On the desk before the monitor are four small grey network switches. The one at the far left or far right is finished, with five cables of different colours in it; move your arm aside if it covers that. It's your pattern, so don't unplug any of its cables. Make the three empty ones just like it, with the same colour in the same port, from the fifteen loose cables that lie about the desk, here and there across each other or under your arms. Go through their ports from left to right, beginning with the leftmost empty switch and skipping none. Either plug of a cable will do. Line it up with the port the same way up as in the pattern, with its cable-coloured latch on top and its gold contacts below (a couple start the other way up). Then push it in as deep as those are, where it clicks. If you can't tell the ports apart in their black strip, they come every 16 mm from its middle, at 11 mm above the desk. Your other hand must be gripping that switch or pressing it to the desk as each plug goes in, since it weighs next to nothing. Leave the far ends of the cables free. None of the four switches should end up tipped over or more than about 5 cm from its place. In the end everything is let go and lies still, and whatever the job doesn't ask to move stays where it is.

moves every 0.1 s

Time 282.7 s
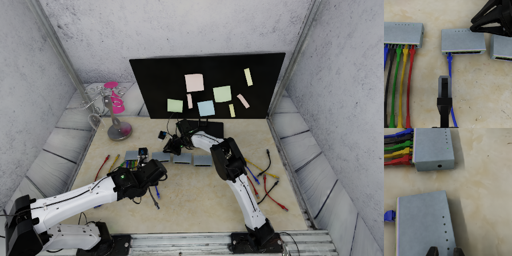C548 R457708397422563505507500600011 L451678349489571569599504512006

L515522503503495500495
L511528508504496500495
L502532514504497500495
L497535516503498500495
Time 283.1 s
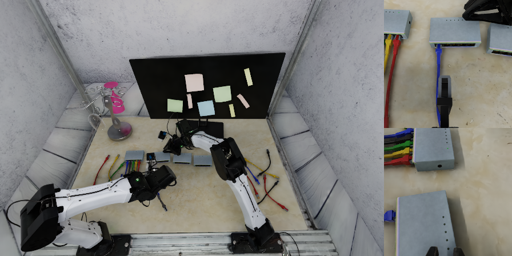C548 R457708397422563505507500600011 L455689350487571569599504514006

L495535520503500500495
L495535522503501500495
L498535523502502500495
L501533522502503500495
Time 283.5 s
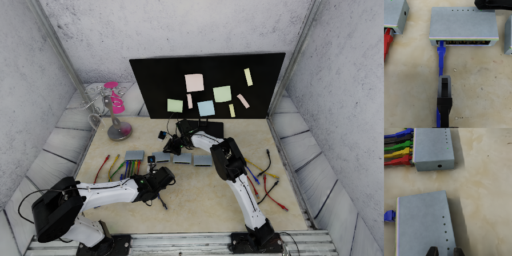C548 R457708397422563505507500600011 L453702356486570570599504516006

L502521517502503499495
L501516517502503499495
L501512518502503499495
L498514519
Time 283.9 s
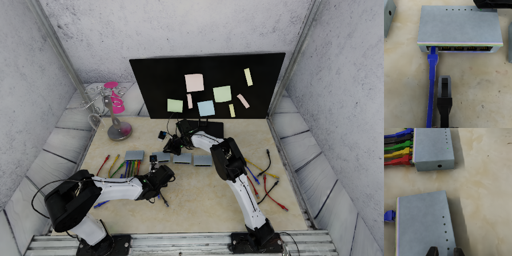C548 R457708397422563505507500600011 L454708361488569571599502515006

L497513514
L497509512
L497505510
L496504510
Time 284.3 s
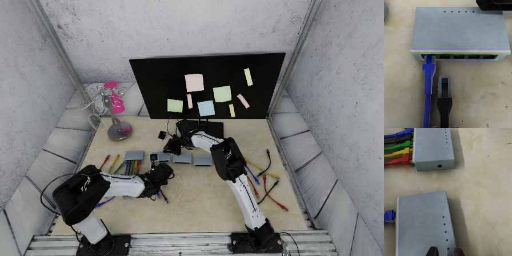C548 R457708397422563505507500600011 L453711366489569571599501514006

L496503509
L497502509
L498501510
L499499510
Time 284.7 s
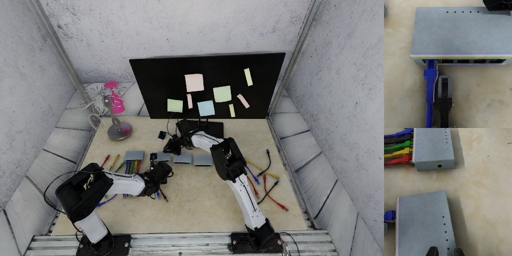C548 R457708397422563505507500600011 L452713368488570571599502514006

L500498508
L500496506
L500497504
L499497503
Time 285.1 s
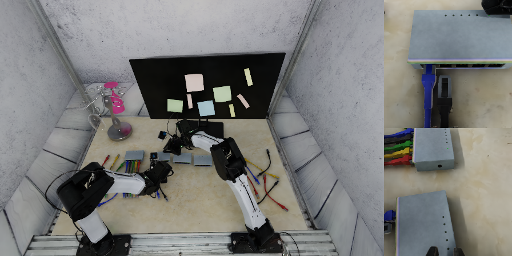C548 R457708397422563505507500600011 L453713369489569571599502514006

L499497503
L499497503
L499498503
L499499501
